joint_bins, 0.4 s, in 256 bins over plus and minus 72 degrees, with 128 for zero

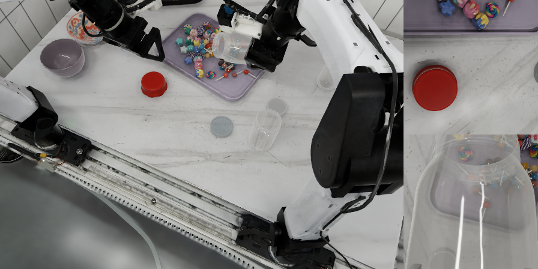R joints 28 98 87 -57 -10 -66, 336 -89 182, 24 33 -91, 96 7 28, 72. L joints -27 72 59 -53 10 -19, 244 146 164, 26 -34 -90, -22 -93 28, 93. Camera -134 -173 681, 41 19 -89, 42 -91 0

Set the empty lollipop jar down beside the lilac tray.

125 112 101 156 103 141 168 135 120 125 137 147 150 255
